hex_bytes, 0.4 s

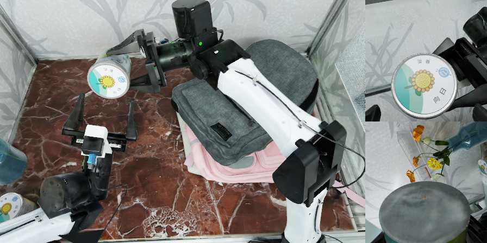R -141 411 356, -97 14 -18, 21 90 -39, 76. L -163 429 280, 17 -50 85, 97 25 -4, 93. Camera 789, -2 87 48, 100 2 0

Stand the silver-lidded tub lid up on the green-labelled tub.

7FE7FB7FF8008008003B680D8077FB800800800004
